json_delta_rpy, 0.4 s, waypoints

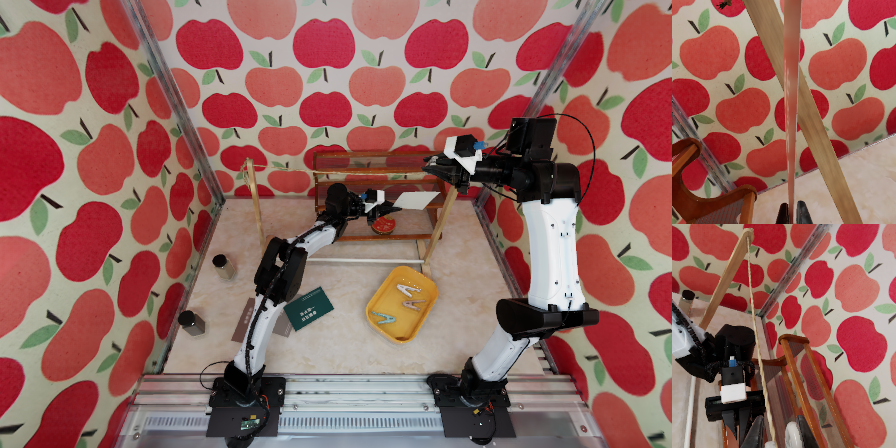R 368 -140 497, 41 88 -23, 81 -24 53, 19. L 438 -118 281, -11 -99 13, -91 4 -42, 2. Camera -122 69 882, 64 0 -77, 0 -100 1

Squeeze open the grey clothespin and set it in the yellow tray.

{"right": {"position": {"x": -4.0, "y": 0.0, "z": 2.0}, "rotation": {"roll": -0.1, "pitch": -0.2, "yaw": -0.4}, "grip": 0.06}, "left": {"position": {"x": -70.0, "y": 20.0, "z": 0.0}, "rotation": {"roll": 11.8, "pitch": -11.5, "yaw": 12.9}, "grip": 0.00}}
